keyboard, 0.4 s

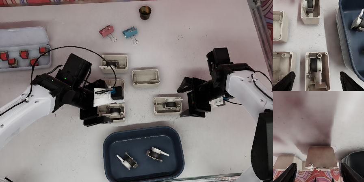R 169 827 295, -53 85 -1, 3 1 -100, 77. L -68 791 263, 61 79 1, 3 -2 -100, 78. Camera 878, 2 93 38, 100 -2 0

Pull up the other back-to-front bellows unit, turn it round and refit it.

R> a7 r24 w2 i9 q14 j1
